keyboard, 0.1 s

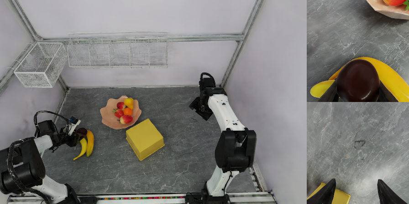R 238 727 520, 0 95 31, 75 21 -63, 66. L -425 839 453, 34 71 62, 86 4 -51, 52. Camera 892, 0 77 63, 100 1 0

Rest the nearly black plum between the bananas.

R> x1 L> r1 w1 z22
